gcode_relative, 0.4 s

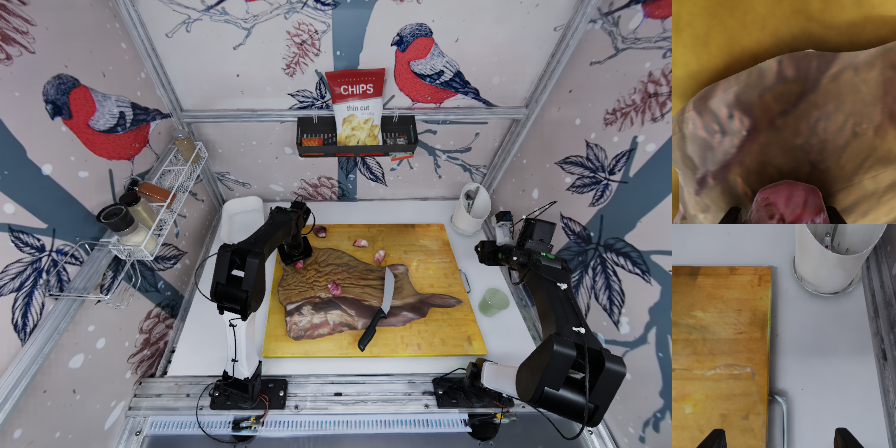R 344 -393 196, 70 0 -72, -1 -100 0, 53. L 382 198 75, 5 1 -100, 39 -92 1, 38. Camera -126 62 876, 65 0 -76, -1 -100 -1

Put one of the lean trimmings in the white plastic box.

T1 G91 G1 X0.0 Y0.0 Z0.0 A0.0 B0.0 C0.0 S53.5
T2 G91 G1 X-12.8 Y7.8 Z54.0 A0.8 B3.3 C-1.3 S32.3
